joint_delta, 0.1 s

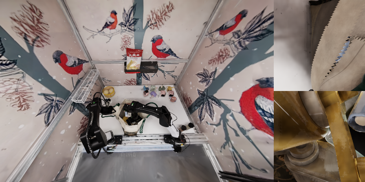R joints 66 127 113 -84 -22 32, 108 85 114, -41 5 -91, 48 -84 -26, 90. L joints 21 70 58 -73 37 18, 221 281 174, 26 -53 -81, -5 -84 54, 10. Camera -120 59 884, 65 -1 -76, -2 -100 0

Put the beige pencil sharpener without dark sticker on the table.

R512510476519501519501 L500500500500500500495
